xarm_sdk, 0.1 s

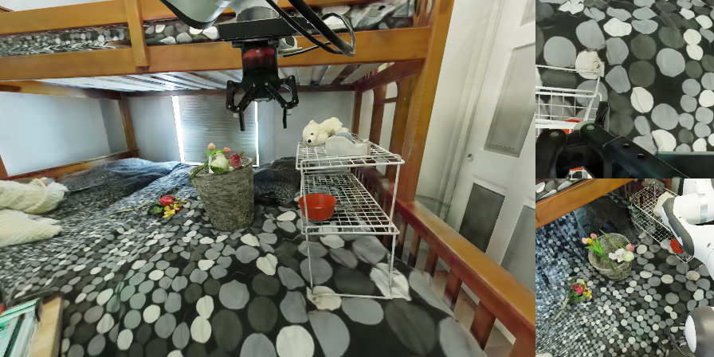R 539 -20 438, -8 -16 -98, -72 69 -6, 88. Camera 241 -387 476, 61 73 -30, 76 -64 -1
arm.set_servo_cartesian([539.2, -20.3, 437.7, -176.6, -9.7, -134.4])
arm.set_gripper_position(850)

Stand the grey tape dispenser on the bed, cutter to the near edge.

arm.set_servo_cartesian([577.4, -23.9, 450.4, -176.5, -12.4, -124.9])
